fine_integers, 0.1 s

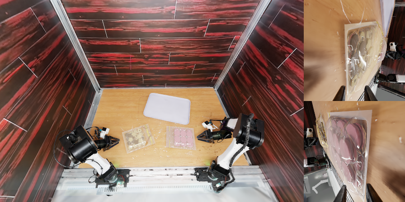R 215 -270 41, 6 87 -49, -6 -49 -87, 24. L 198 298 49, 33 -81 -49, 18 -45 87, 23. Camera -120 70 885, 62 -1 -78, -2 -100 0
21531,-27030,4080,-20860,1015,-310,2379,19830,29830,4900,20500,3976,2358,2262

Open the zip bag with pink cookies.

21991,-26843,5134,-20586,1145,-505,2382,19060,29589,4997,20404,3586,1984,2380
